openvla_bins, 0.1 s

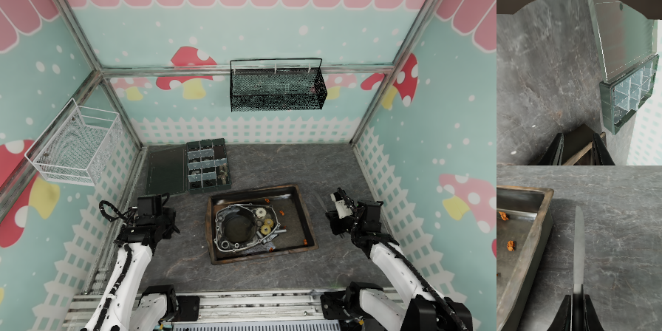R 317 190 861, -29 -12 95, 94 -23 25, 10. L -282 187 805, -4 2 100, 9 -100 2, 25. Camera 886, 1 -62 -79

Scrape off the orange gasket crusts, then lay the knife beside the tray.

126 134 136 128 128 128 0 124 126 133 133 126 126 72
